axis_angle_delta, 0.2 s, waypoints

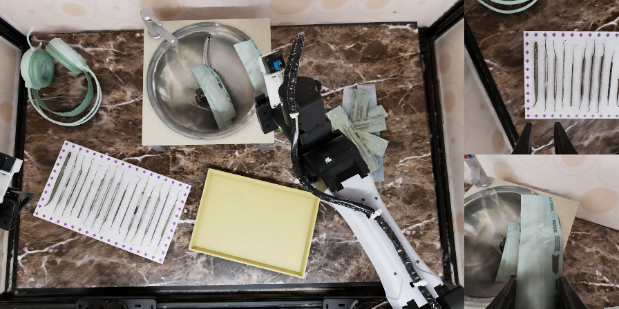R 503 -60 230, 69 32 -65, 40 -92 -2, 42. L 293 482 151, 30 -12 -95, -34 -94 1, 20. Camera 282 2 885, 13 1 -99, -1 -100 -2

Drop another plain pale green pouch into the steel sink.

right position: 1.2 1.8 -1.1; rotation: -0.43 0.21 -0.88 4.9; gripper: 2.8
left position: 0.0 0.0 0.0; rotation: -0.71 -0.24 -0.66 0.1; gripper: 2.1
